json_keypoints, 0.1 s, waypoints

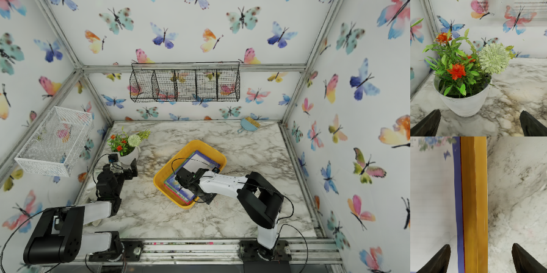R 238 -58 57, 32 -13 -94, -62 -77 -11, 76. L 349 322 146, 98 7 -21, 7 -100 -2, 94. Camera -120 -65 901, 63 0 -77, -1 -100 -1
{"right": {"points": [198.9, -42.7, 169.3, 267.6, -20.9, 62.0, 207.8, -95.2, 51.5]}, "left": {"points": [231.4, 313.4, 170.9, 352.3, 265.0, 145.2, 344.7, 378.5, 147.4]}}

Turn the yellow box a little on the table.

{"right": {"points": [199.0, -42.9, 170.2, 249.3, -45.0, 59.9, 228.3, -71.0, 56.0]}}
